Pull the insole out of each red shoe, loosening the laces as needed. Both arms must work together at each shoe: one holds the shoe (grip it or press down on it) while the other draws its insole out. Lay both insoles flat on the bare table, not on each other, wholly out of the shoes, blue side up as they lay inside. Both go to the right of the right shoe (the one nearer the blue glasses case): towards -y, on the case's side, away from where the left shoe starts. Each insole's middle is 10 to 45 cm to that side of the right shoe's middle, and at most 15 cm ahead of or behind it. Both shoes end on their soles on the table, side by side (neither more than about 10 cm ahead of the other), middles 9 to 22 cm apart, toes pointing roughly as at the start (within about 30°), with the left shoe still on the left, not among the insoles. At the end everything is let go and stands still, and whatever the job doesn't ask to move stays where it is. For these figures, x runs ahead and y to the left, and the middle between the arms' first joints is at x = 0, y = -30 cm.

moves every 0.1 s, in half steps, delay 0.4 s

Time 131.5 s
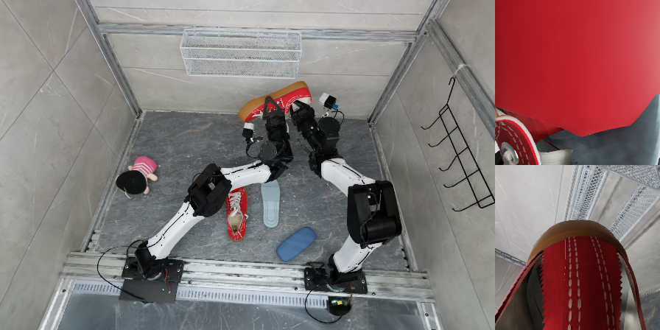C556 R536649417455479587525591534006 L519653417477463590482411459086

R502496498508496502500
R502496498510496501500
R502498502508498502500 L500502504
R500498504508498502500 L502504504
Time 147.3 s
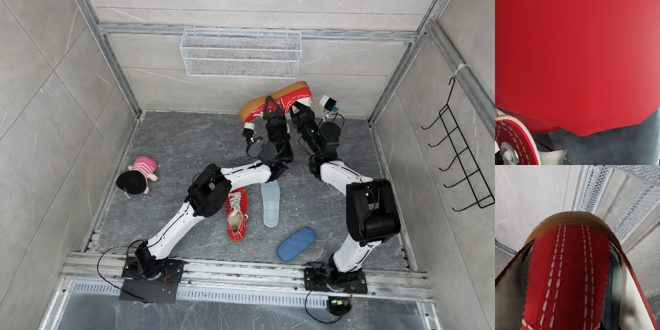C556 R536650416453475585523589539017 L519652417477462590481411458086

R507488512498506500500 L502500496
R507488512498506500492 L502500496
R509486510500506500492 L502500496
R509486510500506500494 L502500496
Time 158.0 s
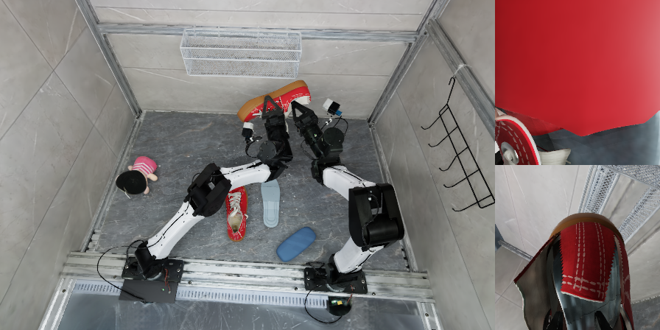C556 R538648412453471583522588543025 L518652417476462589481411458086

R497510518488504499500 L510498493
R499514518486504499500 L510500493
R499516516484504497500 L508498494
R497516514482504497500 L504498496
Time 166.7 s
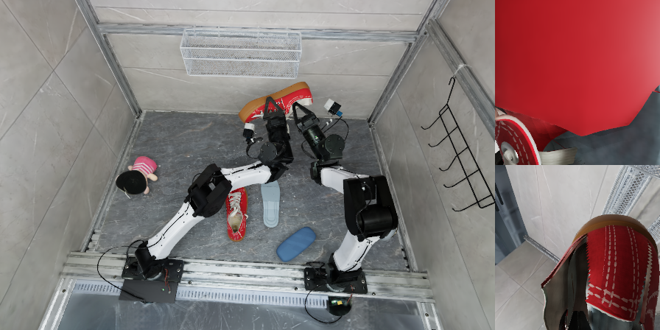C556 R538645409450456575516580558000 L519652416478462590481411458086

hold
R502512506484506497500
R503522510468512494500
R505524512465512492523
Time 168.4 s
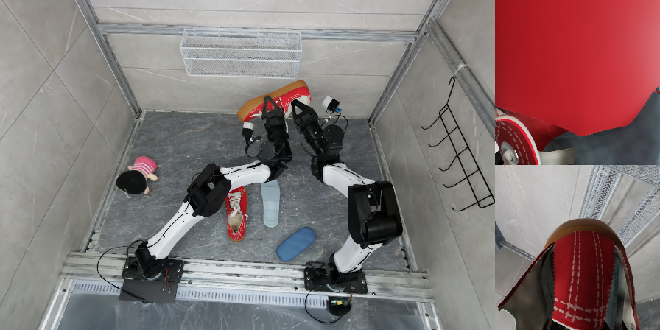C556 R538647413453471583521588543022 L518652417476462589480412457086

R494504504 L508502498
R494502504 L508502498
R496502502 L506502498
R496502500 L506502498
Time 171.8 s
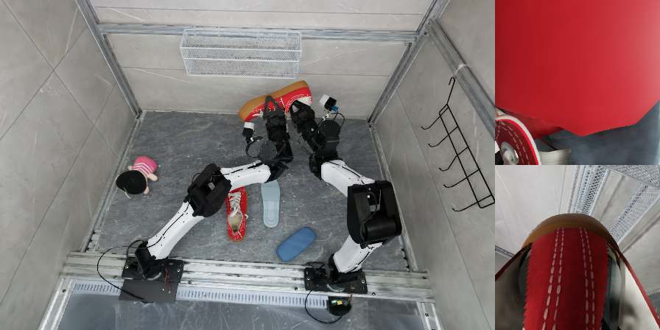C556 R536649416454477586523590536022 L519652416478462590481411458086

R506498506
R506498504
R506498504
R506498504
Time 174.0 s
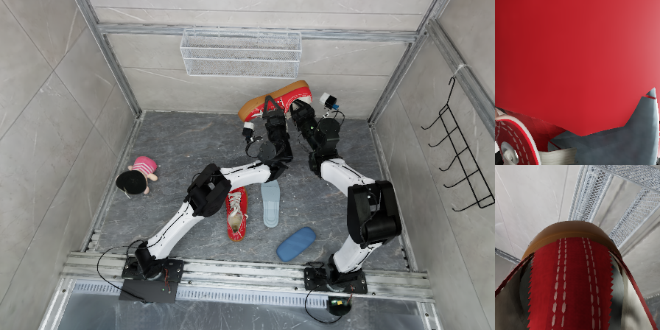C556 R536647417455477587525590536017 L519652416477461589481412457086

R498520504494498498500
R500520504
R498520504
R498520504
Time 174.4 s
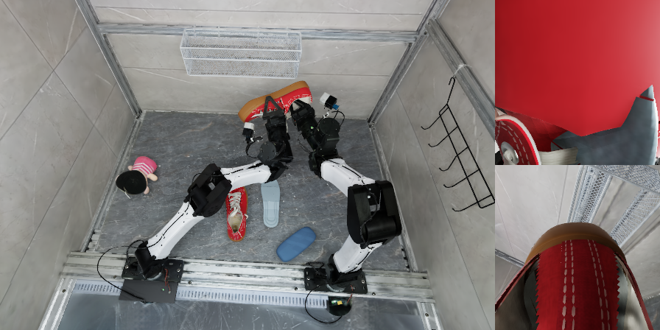C556 R537648417456478587525590536012 L519652416478461590481412457086

R498518504
R498518504
R498518502
R498514502
R498512500 L498496498
R498510500 L498494498
R498510500 L498494498
R498510500 L498494498
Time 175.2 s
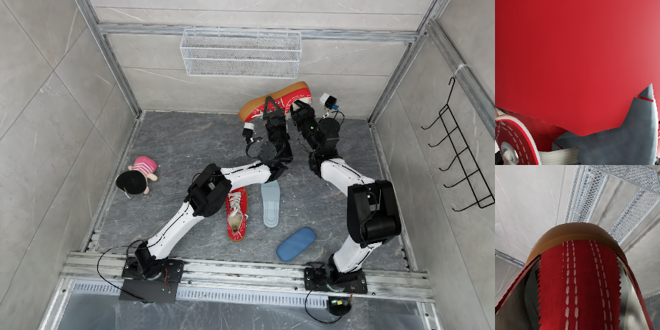C556 R537649417456479587525590535011 L519653417478462590482411458086

R498508500 L498494498
R498508500 L498494498
R498508500498500500495 L498494498
R498506500 L498494498
R498504498 L498494498
R498504498 L498494498
R498504498 L498494498
R498504498 L498494498
L498494498
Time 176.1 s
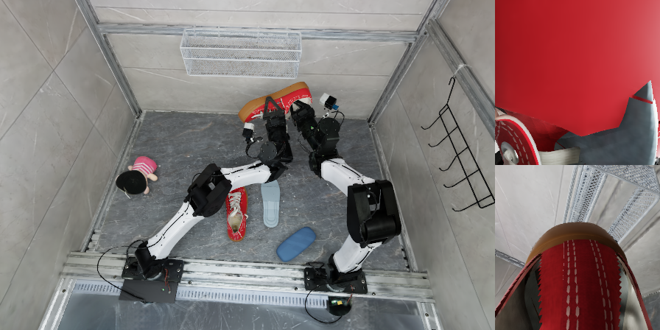C556 R537649417455479587525590535010 L519653417477463590483411458086

L498494498
L498494498
L498494498
L498494498
L498494498
L498494498
L498494498
L500494498
L500494498
L500494498
L500494498
L498494498
L498494498
R500492496504498502490 L500494498
R497484490510496501490 L500494498
R497476486514494503490 L500494498
R493468482518492505490 L500494498
R493464478520492505490 L500496498
R493460476522490505490
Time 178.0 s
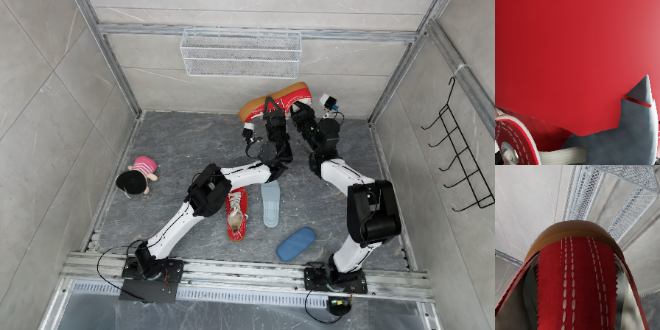C556 R537650417455479587525590535010 L519653417477463590483411458086

R492458474522490505504
R494458472522490505500
R494458474520490505490 L500500504
R495458476520490503490 L500500506
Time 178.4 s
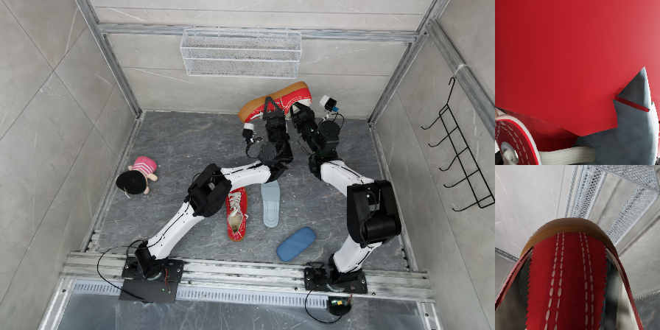C556 R537650416455477586525590537010 L519653416477462590481411458086

R493458478518490503504 L498500506
R493458480518490503500 L498500506
R493458480518490503500 L498502506
R491458481518490503490 L498502506
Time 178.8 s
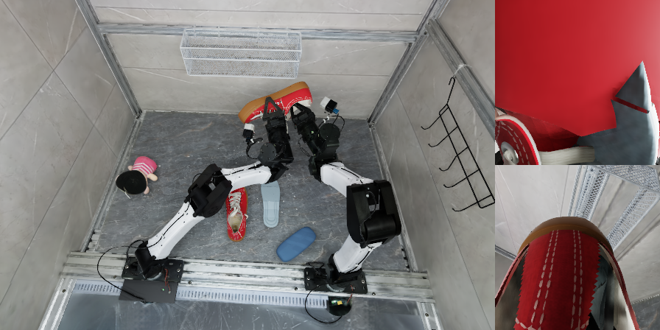C556 R537650415456475586524589538010 L519652416477462589480412457086

R491458481518490503490 L498502506
R491460481516492501504 L498502506
R491462483516492501500 L498504506
R491464485514494501500 L498506504494496502490
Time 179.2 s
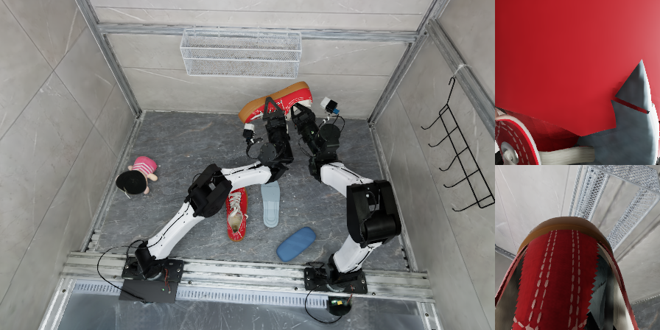C556 R537650415456474586523589539010 L519652416478461589480412457086

R493468486514494501500 L500508504494496504490
R493472488512498499500 L498512504492496504490
R495478490510498499500 L498514506492496506490
R496484494506500498500 L500516504492496506490
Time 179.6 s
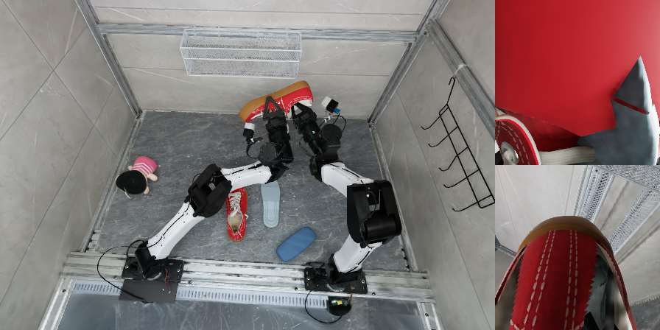C556 R538648414454472584522589541009 L520651415478460589478413456086

R498490498 L500514504492496506490
L500514504494496506490
L498510502496496504490
L498508502496496504490
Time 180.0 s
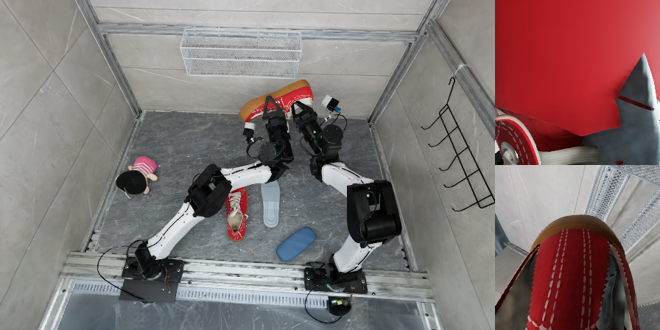C556 R537645413452467582520587546006 L519651415478460589477413456086

L500508500
R502498504 L500506500
R502498504 L500506500
R502496502 L500506502
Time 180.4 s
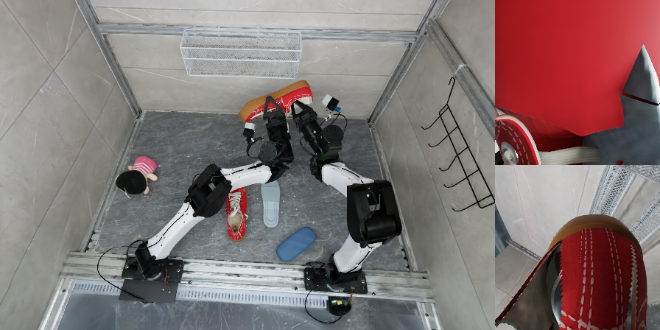C556 R537645412452467581520586547005 L519652416477462590479412457086

R502496502 L502504500
R502496502 L502504500
R504496500 L502504500
R502496500
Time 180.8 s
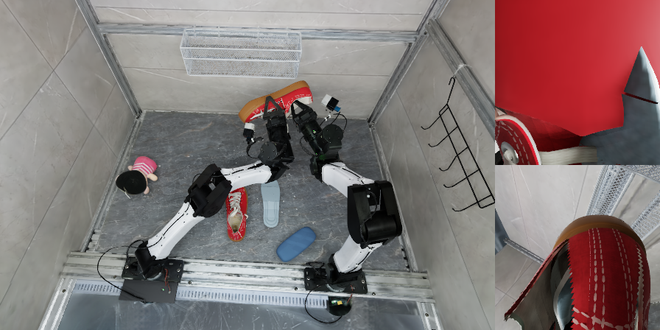C556 R536645413452469582521586546005 L519652416477462590481411458086

R504500500492504500500
R504502500482508497500 L502504500
R506506500474510496500
R506508500470512494500 L502504502
R508510502468512494500 L502504502
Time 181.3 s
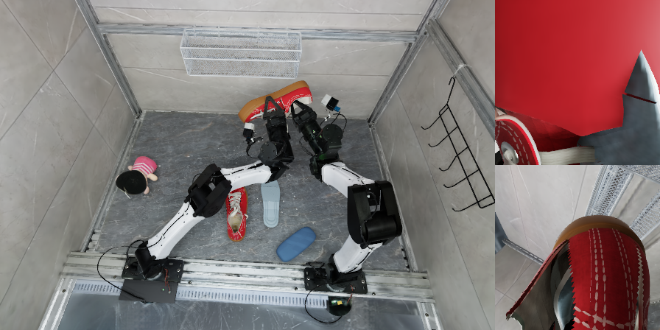C556 R536646413453471583522587543004 L519652416477462590481411458086

R510514501466514494500 L504504502
R510512501476510495500 L504504502
R508508502486506499500 L504504502
R506506504494504500500 L504506502
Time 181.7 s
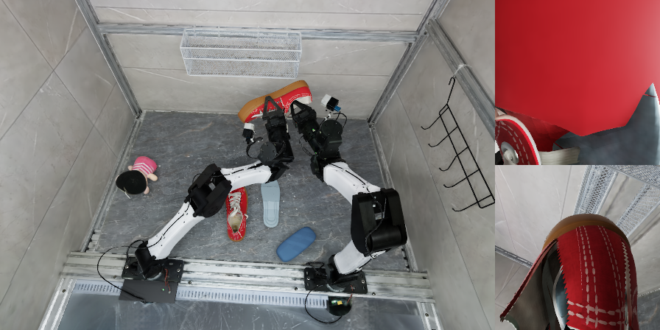C556 R537646412456483588526591531004 L519651416476462589480412457086

R506504504 L504504502
R504502502 L502504502
hold
hold
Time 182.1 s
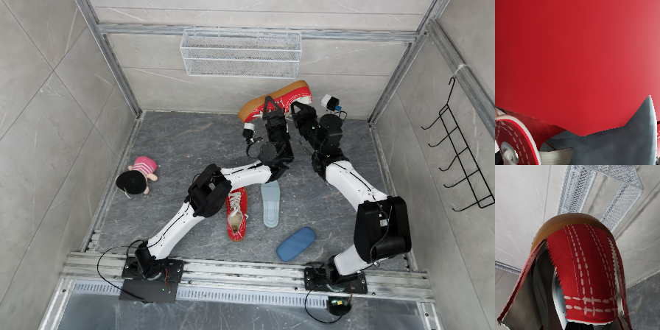C556 R537647412459492591529593521003 L519652416476462589480412457086

hold
R502502502498500500514
R502504504498500500508
R502500506498500500500
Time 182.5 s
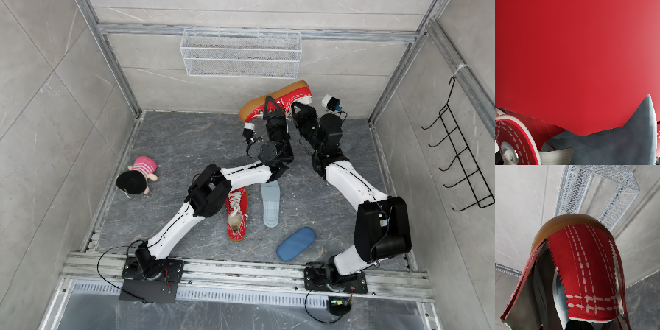C556 R538648412460493591530593520003 L519652416477462590481411458086

R502498506498500500500
R500498508
R501498512498502500500
R501498514498502500500
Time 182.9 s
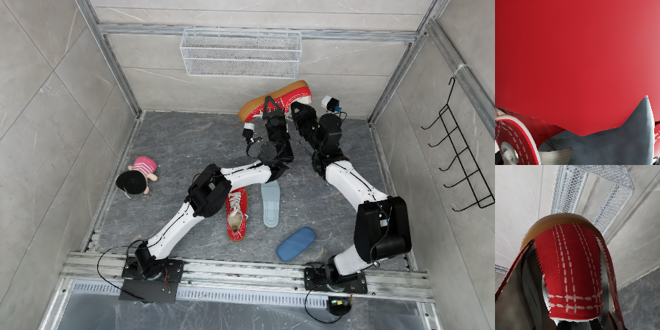C556 R538649412460495592530594518012 L519652416476462590481412458086

R501498516498504500500
R501498514
R501496514
R501496512 L504502498
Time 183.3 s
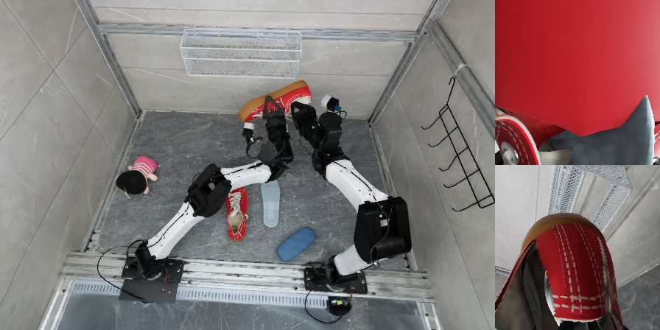C556 R538649413460498592530594516011 L519652416476462590481411458086

R501496512 L504502498
R501496512 L504502498
R501496512 L504502498
R503496510 L506502498
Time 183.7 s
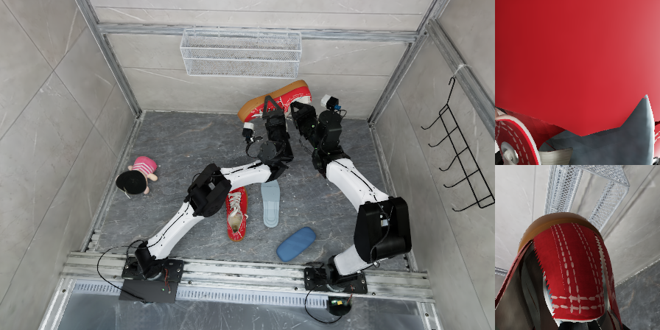C556 R537649413460499592531594514011 L518652416476462590481411458086

R504496508 L508502496
R506496506 L508500494
R504494504 L510500491
R504494502 L508500492
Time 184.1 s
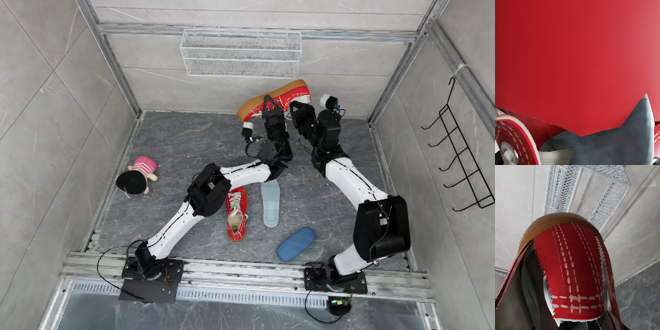C556 R537649414460499592531594514011 L518652417476463589482411458086

R504494502 L508500492
R504496502 L508500492
R504492498510498503500 L508500492
R506490494520494505500 L508500492
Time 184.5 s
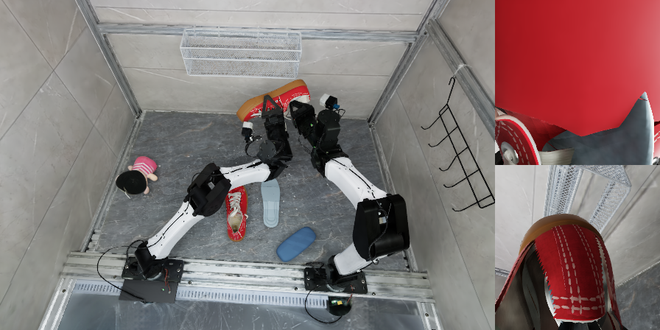C556 R537649414460499592531594515011 L517652417475463589482411458086

R506490492526492506500 L510500491
R501490488528488506500 L510502491
R500492492522490505500 L510502493
R498494494514490503500 L508502494
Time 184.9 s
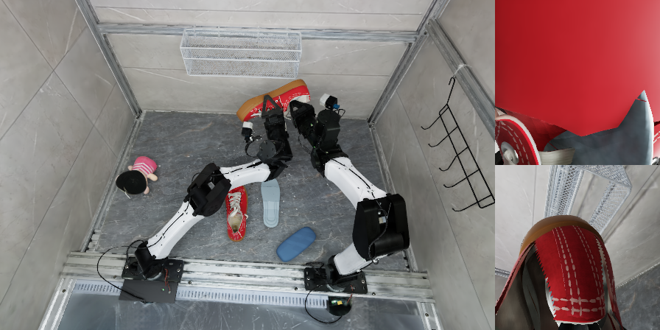C556 R537649415460496592530594517011 L517652417475462589481411458086

R498496498508492502500 L508502496
R496498498506494502500 L508504496
R498502498502494500500 L508504498
L508506498
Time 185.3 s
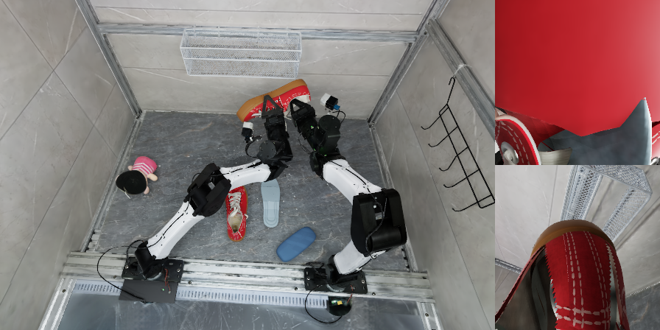C556 R537647415458484589527592529011 L517651417475462589480412457086

R498504496 L508506498
R498504496 L508506498
R498504496 L508504498
R498504496 L508504498
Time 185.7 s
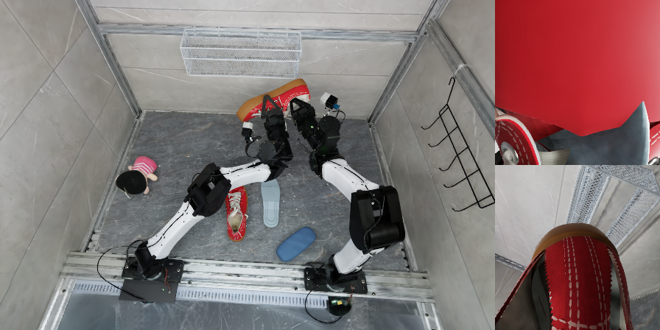C556 R536646415457481589526591532011 L517651417475462589480412457086

R498504498 L506504498
R498504498 L506504498
R498504498 L504504500
R498504498 L504504500
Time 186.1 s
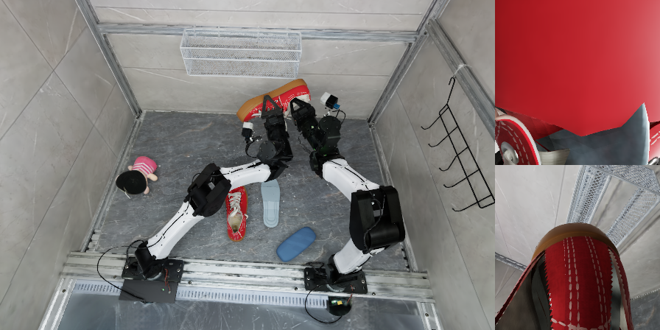C556 R537646415456481588526591532011 L518651417475462589479412457086

R498504498 L504504500
R500508502 L502504500
R502514504 L502504500
R502518506496502500500 L502504500
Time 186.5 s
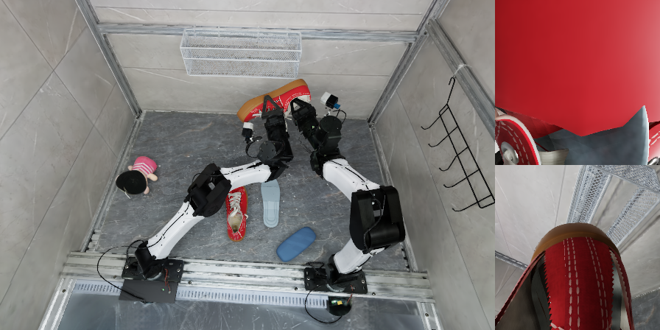C556 R537646415456482588526591532011 L518651416475462589480412457086

R502520508494502498500 L502504500
R500522508490504499500 L502504500
R503522510486506497500
R503524512482506497496
R503522514480508497500
R501518510482506497500 L500496500
R500516508486506497500 L500494498
R500512506490506497500 L500492498
R500510504490506499500 L500490496506504496490
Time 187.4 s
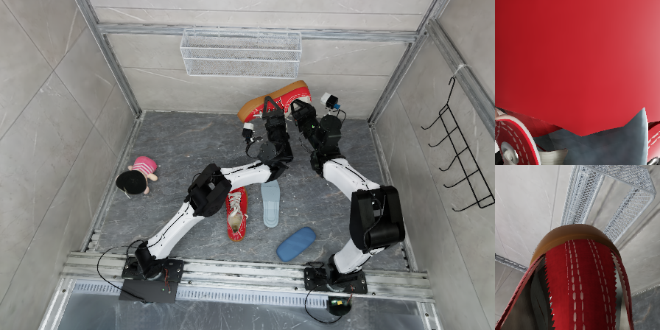C556 R537648416457485589527592528006 L518653417476463590482411458086

R500510504492506498500 L500490496506504496490
R502510504492506498500 L500490496506504496490
R500506504492506498500 L500486496506504496490
R500506504494504498500 L500486496506504496490
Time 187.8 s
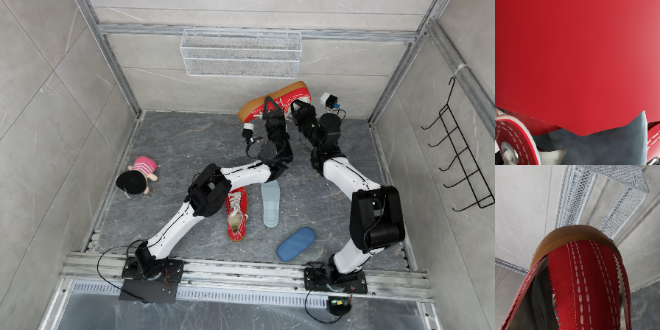C556 R537649417457488589527593526005 L518654417476464590483410459086

R500506504494504498500 L500486496506504496490
R500504504494504498500 L500486496506504496490
R500504504494504498500 L500484496506504496490
R500504504494504498500 L500484496506504496490
R502504500494504498500 L502484496506504496490
R502506496492506498500 L500484496506504496490
R504506492492506498500 L500484496506504496490
R505508488492506498500 L500484496506504496490
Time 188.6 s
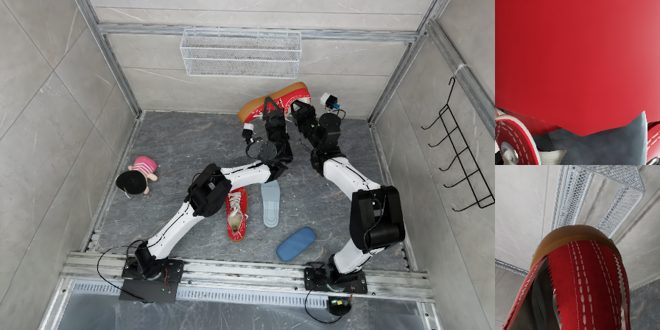C556 R537649417457489590528593525005 L518654417476464590483410460086

R505508486492506498500 L500484496506504496490
R505508484492504500500 L500484496506504496490
R503508486492504500500 L498484496506502496490
R503508488492504500500 L498484498506502496490
R501510488492504502495 L496486500506502498490
R501510488492504502495 L496486500506502498490
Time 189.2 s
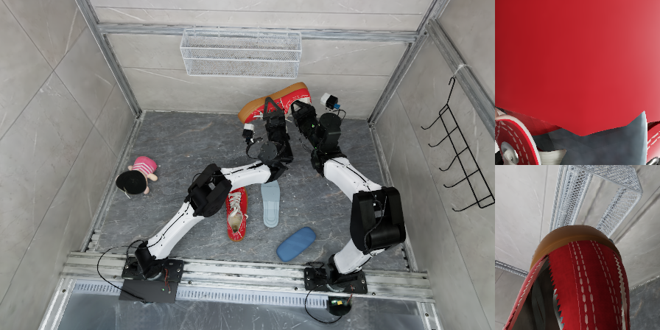C556 R538649416458490590529592524005 L519654417476464590483410460086

R501510488492502502500 L496488500
R497512490490500503500 L492490500
R496514494490500503500 L490490503
R494514496490498503496 L490492505
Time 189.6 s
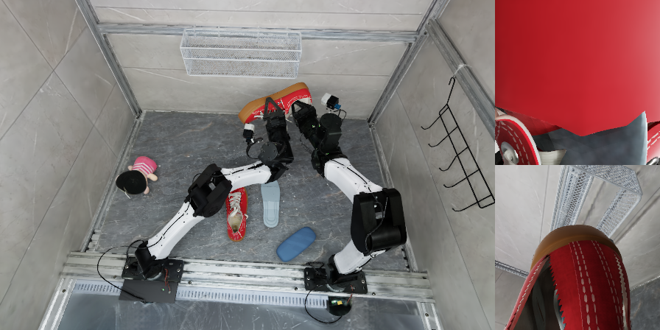C556 R538649416459490591530592524004 L519654416477463590482410459086

R494514496492498502496 L488492505
R494514498492498502496 L488494505
R494514498492498504497 L488494505
R494514498492496504497 L488494505
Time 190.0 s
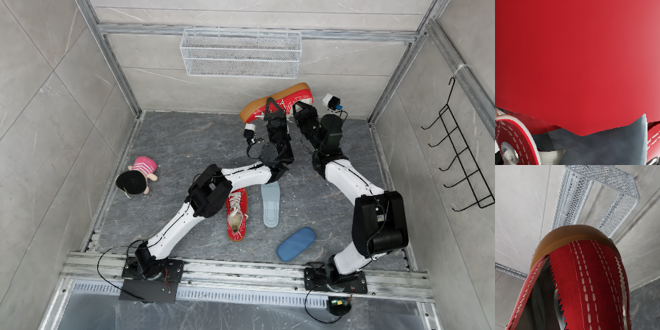C556 R539648415460490591531592524004 L520653416478462590482411458086

R494514498492496502497 L490494505
R494514500494496502497 L490494505
R496512498504494506497 L490494505
R498512496516490507497 L490494505
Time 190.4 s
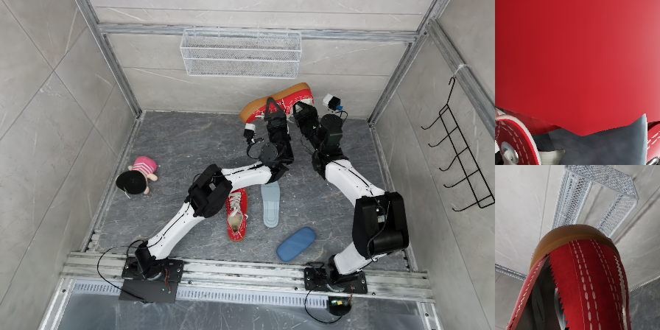C556 R539648414461490591531592523004 L520653416478462590482411458086

R498512494514490505497 L492496502
R496514496514490497497 L492496502
R498510500513494487498 L492498502
R502512502511496483498 L492498502
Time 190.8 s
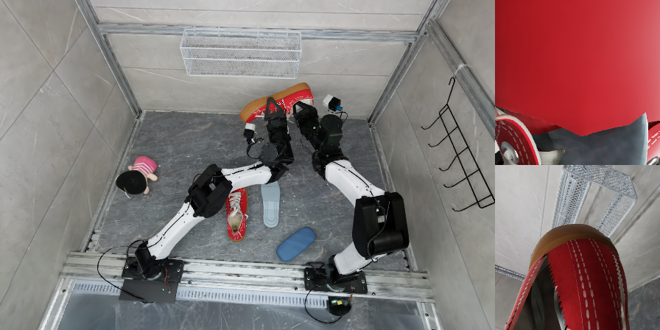C556 R540649414461488591527594523003 L520653416479462590483411458086

R502512502511498481498 L492498502
R504512504513500481498 L492500502
R504510504513500481498 L494500502
R504510504513500481498 L494500502
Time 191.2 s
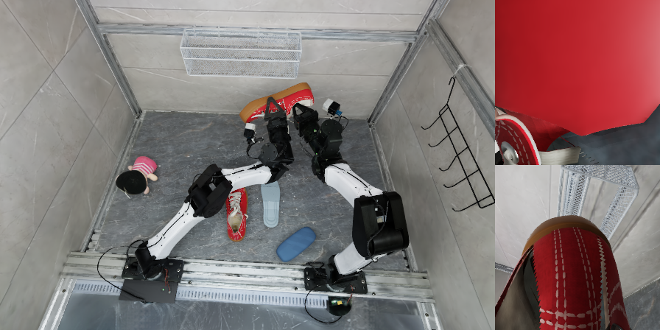C556 R539649413459486590519595524002 L520652416479461590481412457086

R504508504513500479498 L494500500
R504508504513500479498 L494500500
R504508506513500479498 L494498500
R504508506511502481498 L494500500
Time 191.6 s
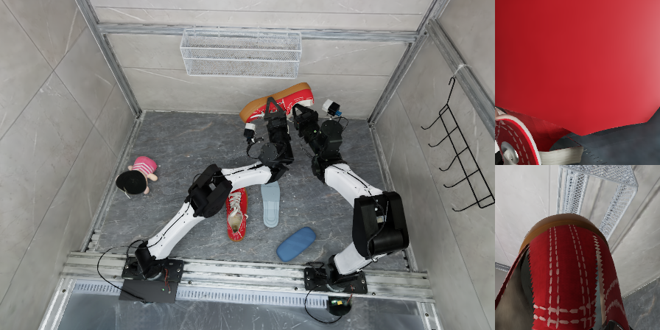C556 R539650412459486590519595524002 L520652416479461590481412457086

R504506508509502485498 L496500500
R504506506505504488498
R506506506504504492498
R506504506502504494499
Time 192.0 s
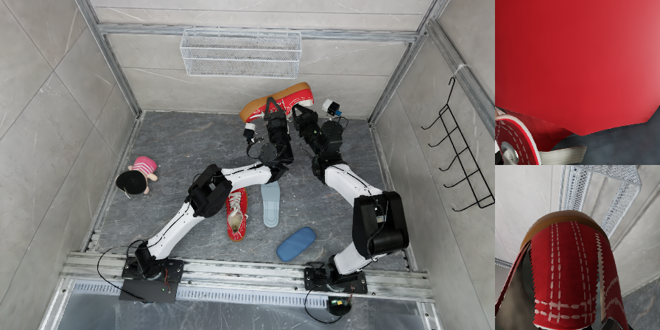C556 R538650412457484589521594527002 L520652416479461590481412457086

R506504506
R506500504
R506498502
R500500500500500500500
